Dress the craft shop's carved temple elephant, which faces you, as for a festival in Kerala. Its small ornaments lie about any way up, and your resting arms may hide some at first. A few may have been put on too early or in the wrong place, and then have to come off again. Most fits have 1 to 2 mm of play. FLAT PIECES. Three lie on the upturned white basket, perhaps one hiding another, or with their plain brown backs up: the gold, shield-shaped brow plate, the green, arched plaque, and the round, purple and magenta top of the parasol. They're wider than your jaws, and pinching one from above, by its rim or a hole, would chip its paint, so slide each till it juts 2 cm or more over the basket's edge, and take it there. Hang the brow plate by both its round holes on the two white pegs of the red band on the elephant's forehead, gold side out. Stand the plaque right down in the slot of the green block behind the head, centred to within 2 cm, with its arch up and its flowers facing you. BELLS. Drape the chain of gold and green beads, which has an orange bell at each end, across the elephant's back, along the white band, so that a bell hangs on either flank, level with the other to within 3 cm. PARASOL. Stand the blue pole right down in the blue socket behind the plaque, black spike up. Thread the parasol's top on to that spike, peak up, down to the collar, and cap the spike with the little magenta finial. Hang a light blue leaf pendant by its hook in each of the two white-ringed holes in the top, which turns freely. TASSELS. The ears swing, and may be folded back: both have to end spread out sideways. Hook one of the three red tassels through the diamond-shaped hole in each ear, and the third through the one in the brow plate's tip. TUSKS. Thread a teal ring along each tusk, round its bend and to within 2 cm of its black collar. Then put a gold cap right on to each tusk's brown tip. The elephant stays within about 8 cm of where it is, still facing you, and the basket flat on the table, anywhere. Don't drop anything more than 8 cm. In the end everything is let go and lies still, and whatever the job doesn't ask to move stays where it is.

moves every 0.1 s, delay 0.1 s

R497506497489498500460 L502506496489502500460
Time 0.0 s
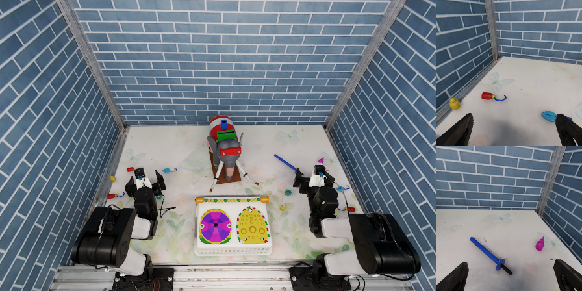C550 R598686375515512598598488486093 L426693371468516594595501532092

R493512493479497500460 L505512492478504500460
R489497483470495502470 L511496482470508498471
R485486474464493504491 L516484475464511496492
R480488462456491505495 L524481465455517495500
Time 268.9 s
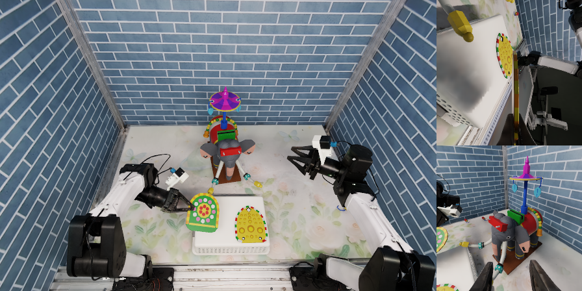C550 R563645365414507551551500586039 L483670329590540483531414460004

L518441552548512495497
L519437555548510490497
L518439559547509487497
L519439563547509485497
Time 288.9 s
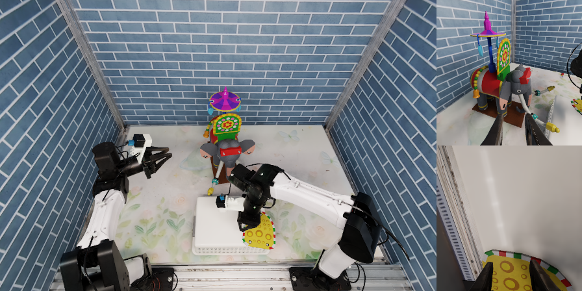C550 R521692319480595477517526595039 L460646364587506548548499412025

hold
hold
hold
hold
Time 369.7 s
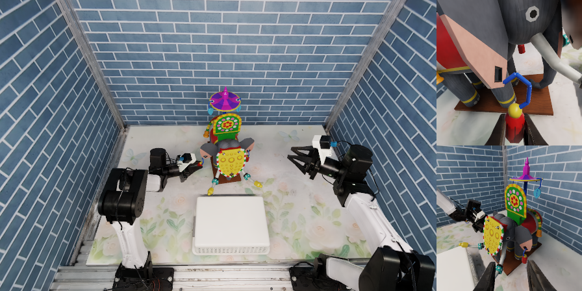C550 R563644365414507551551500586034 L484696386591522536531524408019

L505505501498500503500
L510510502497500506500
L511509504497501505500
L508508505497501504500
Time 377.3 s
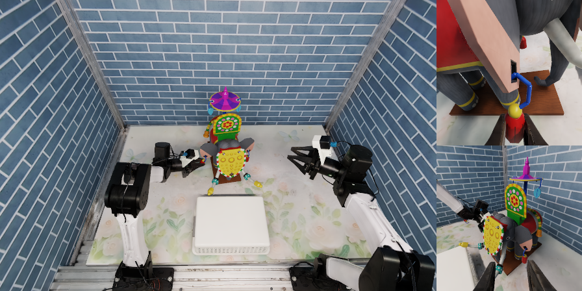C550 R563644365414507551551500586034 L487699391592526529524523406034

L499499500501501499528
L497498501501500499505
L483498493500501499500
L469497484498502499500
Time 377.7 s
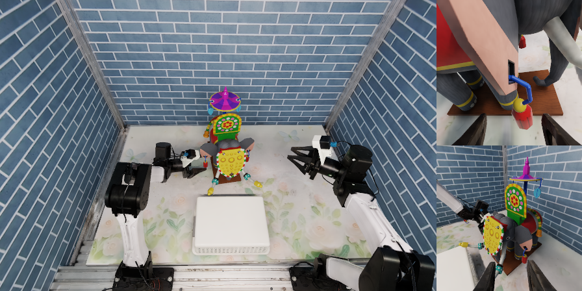C550 R563644365414507551551500586034 L487700391592527529523522405062

L461495473495500500500
L458490466492498501500
L462493450490494508500
L465499437487490514500
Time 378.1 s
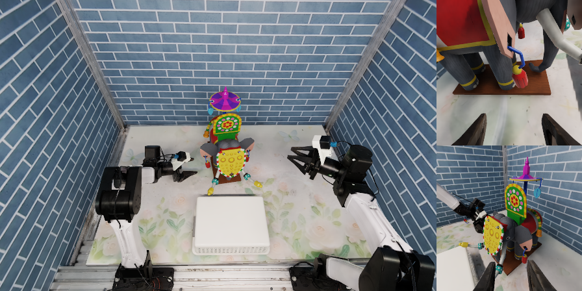C550 R563644365414507551551500586034 L474698384589532532528517405062

L463510423487489521500
L461518420489489526500
L464527417489493530500
L469533413487496532500
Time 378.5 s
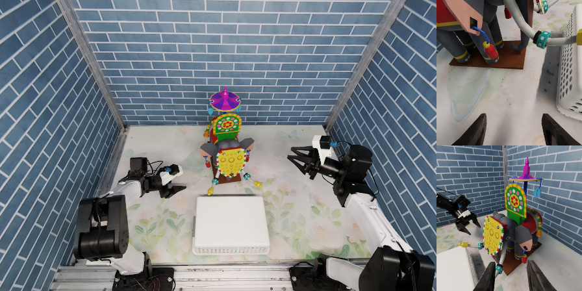C550 R563644365414507551551500586034 L463699360575554539535517408062

L486532412484506529500
L501530412482513526500
L518522427481518518500
L529514439481519511500
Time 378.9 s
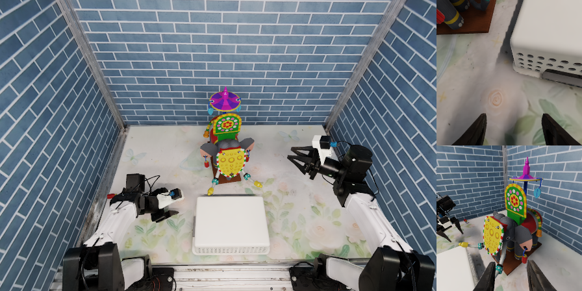C550 R563644365414507551551500586034 L463705336559577525521515403062

L527509457483516506500
L525505469486513502500
L518501483490509500500
L515499490493506499500
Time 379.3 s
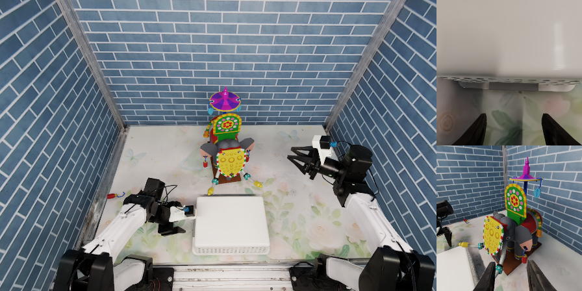C550 R563644365414507551551500586034 L471708324557582502500502400062

L508497496496502499500
L505497498497500498500
L502497500498498498500
L502497500498498498500
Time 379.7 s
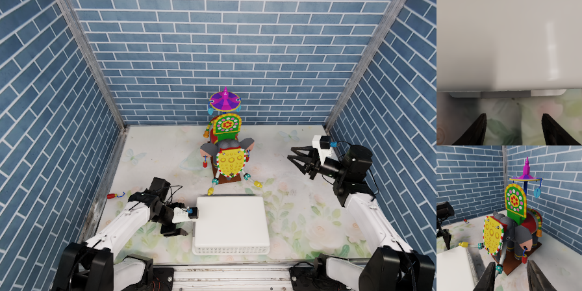C550 R563644365414507551551500586034 L473707323557583499497501400062

L502497500498498498500
L502497500498498498500
L502497500
L502497501
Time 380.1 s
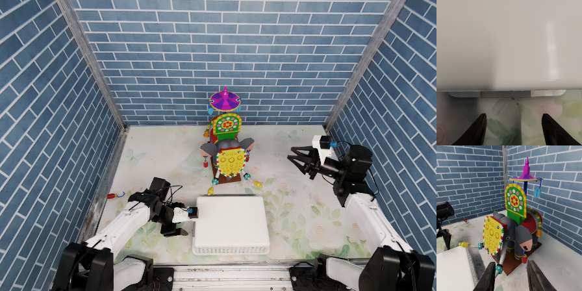C550 R563644365414507551551500586034 L473707323556583499499500400062

L502498500
L502498500
L502499499
hold
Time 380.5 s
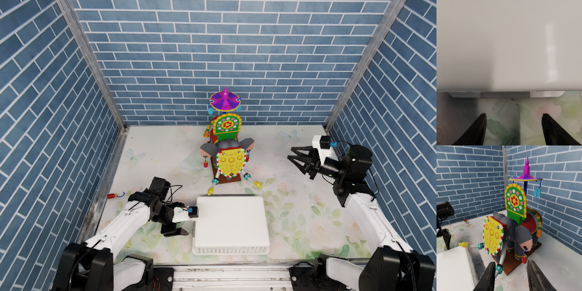C550 R563644365414507551551500586034 L473707323557582499499499400062

hold
hold
hold
L508502501500499500500
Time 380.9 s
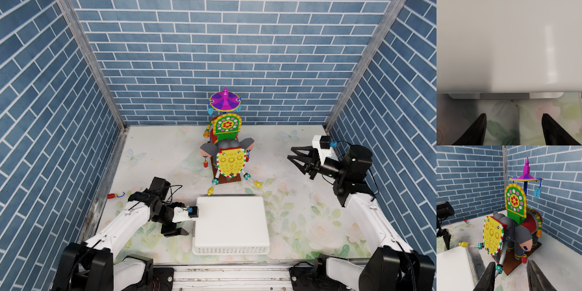C550 R563644365414507551551500586034 L473707323558581499499499400062

L517503502500497500500
L520503504501497500500
L517504506501496501500
L520502511502494501500
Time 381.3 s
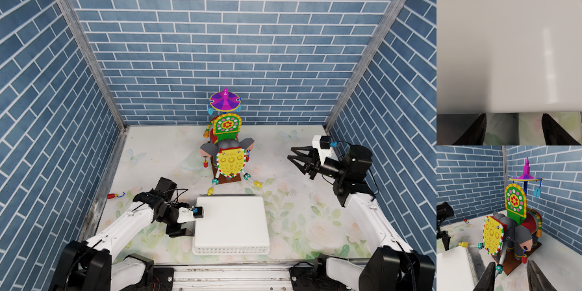C550 R563644365414507551551500586034 L480706322559580497498498400062

L527499515504494501500
L537498514504494500500
L542496516505494499500
L545495516505494499500
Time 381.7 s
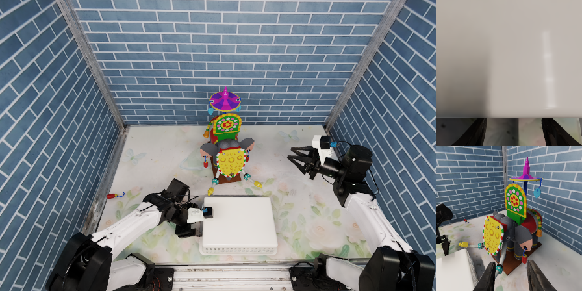C550 R563644365414507551551500586034 L489707322558581496499496400062

L546495516506494499500
L547495515506495498500
L547495515506495498500
L547495515506495498500
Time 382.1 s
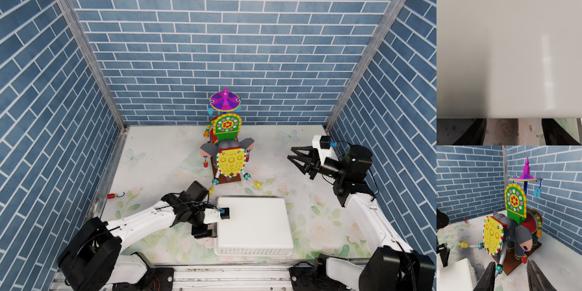C550 R563644365414507551551500586034 L503707321557582495498495400062

L548494515506495498500
L548494514506495497500
L548495514506495497500
L548495513506496497500
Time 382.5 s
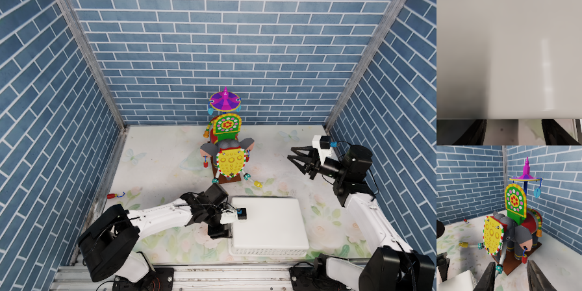C550 R563644365414507551551500586034 L517707320557582494498495400062

L549494513506496497500
L544494512506497497500
L539494512506497497500
L530495511506497497500
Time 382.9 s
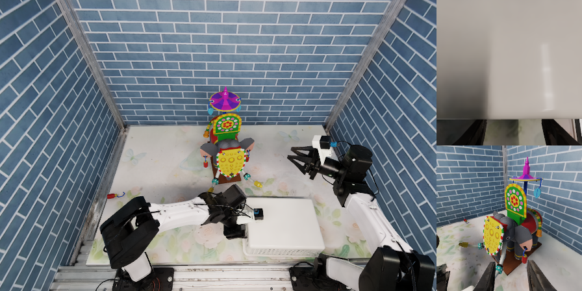C550 R563644365414507551551500586034 L530707320557582494497495400062

L524496511506498497500
L514497510505498498500
L508499509504498499500
L505498509504498499500
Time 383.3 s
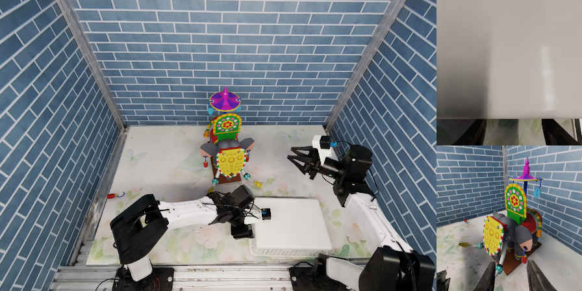C550 R563644365414507551551500586034 L534707320557582494497495400062

L504498509505498499500
L504499509505498499500
L504499509505498499500
L504499509505498499500
L504499509505498499500
L505498508504498499500
L504498506503499499500
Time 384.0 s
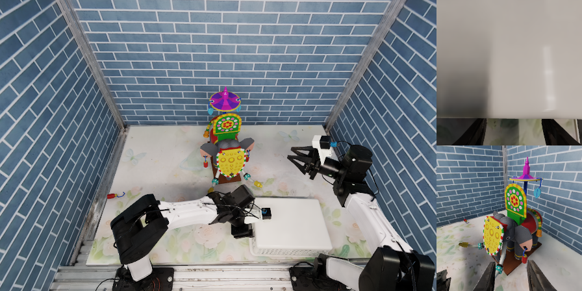C550 R563644365414507551551500586034 L534707322557582496498497400062

L504498504
L503498503
L503498501
L502499500
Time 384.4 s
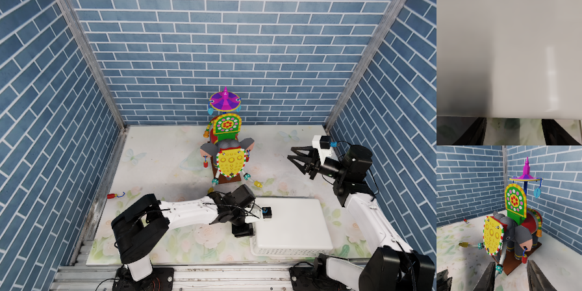C550 R563644365414507551551500586034 L535707323557582498499499400062

hold
hold
hold
hold
L479496496498502502473
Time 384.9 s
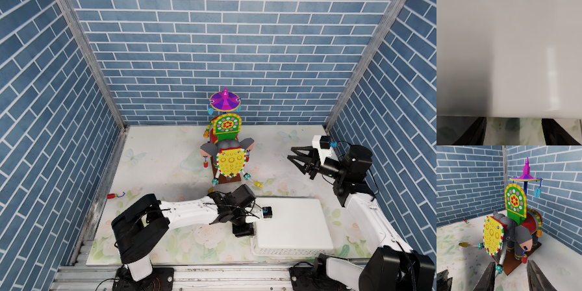C550 R563644365414507551551500586034 L535707323558582499499499400062

L458493493496503504473
L445481491497504505485
L437471492499503506500
L433479497505503510500
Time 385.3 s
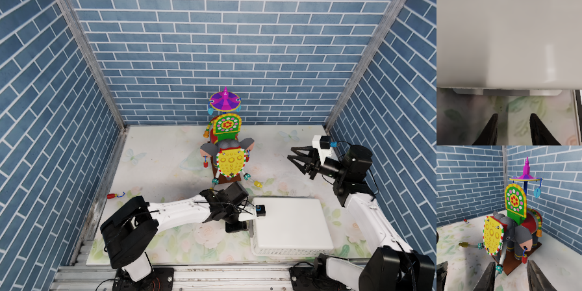C550 R563644365414507551551500586034 L525700324557582499499500400036

L426495499509503515500
L412514502509502521500
L404522503509501525500
L401521505507499525500
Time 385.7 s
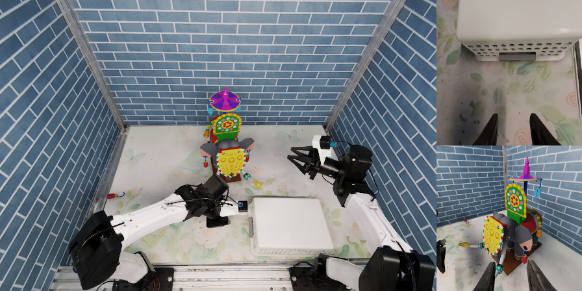C550 R563644365414507551551500586034 L505697328548587510500511401036

L403519505506498525500
L405518506504496524500
L406518505502495524500
L408520504498493525500
